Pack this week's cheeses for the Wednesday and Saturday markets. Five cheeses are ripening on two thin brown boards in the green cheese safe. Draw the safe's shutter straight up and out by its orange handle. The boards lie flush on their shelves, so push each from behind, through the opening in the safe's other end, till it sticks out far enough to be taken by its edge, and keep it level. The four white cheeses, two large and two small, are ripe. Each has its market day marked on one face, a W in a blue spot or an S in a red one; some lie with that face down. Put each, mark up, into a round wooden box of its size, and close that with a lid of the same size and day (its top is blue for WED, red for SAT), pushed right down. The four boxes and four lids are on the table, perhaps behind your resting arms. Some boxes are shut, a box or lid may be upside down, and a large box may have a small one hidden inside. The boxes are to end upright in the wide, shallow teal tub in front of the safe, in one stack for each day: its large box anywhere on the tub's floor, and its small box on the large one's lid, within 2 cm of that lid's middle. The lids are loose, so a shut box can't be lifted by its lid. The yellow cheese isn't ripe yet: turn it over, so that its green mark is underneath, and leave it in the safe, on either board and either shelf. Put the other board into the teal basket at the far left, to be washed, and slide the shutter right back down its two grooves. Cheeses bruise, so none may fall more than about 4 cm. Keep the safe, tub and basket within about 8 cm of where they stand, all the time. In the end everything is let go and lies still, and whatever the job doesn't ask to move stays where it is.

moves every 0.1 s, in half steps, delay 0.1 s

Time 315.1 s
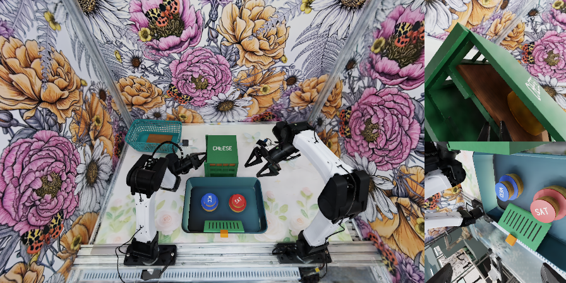C550 R534668345425562477565575489082 L488694387586499551537432437010

L504514495
L505514494495502502500
L504514495495502502500
L504514495495502502500
L504514495493502501500
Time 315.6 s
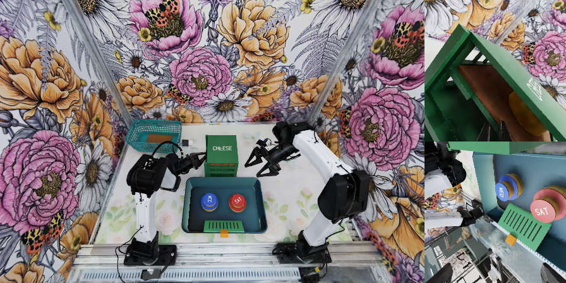C550 R534668345425562477565575489082 L488694387585499552538433436010

L504512495494502499500
L505512494494502499500
L505512494494504499500
L505502494
L496480500
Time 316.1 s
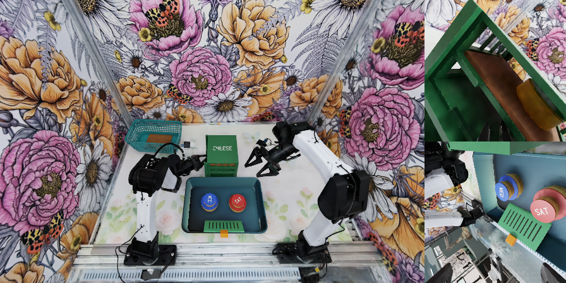C550 R534668345425562477565575489082 L489698387586503551538430440010

L486472507510496498500
L488472508510496498500
L488474508510494498500
L488474508510496498500
L491476505508496497500
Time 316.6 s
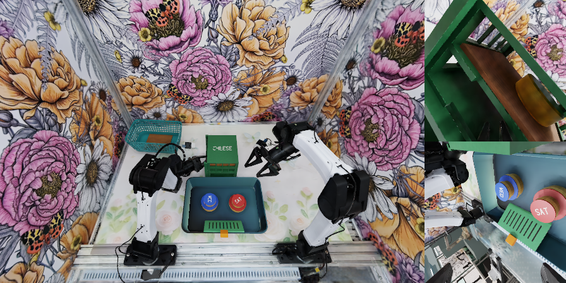C550 R534668345425562477565575489082 L490699385587503549537429439010

L496478505507496499500
L498482504505498498500
L501486503
L504488502
L504492500
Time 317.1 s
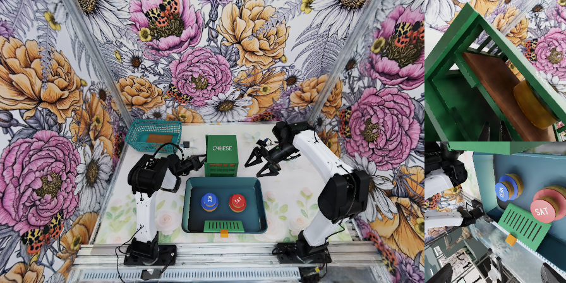C550 R534668345425562477565575489082 L489697386586502551537430439009

L504492500
L502492501
L502494501
L502494501
L502496501
L502496501
L473490501
L442486502
L445488499
L436484482501502507500
L440486457498506514500
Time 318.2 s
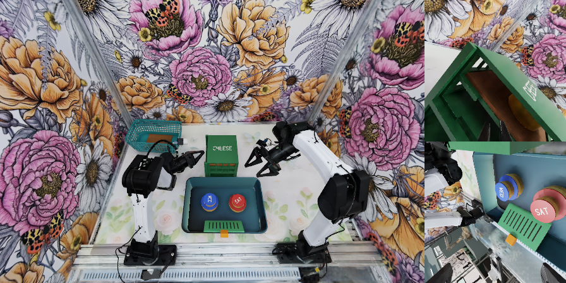C550 R534668345425562477565575489082 L481691388585497552538434435009

L451466425504508526500
L460456409509508533500
L484482400506510536500
L495518404501512536500
L500552412491510533500
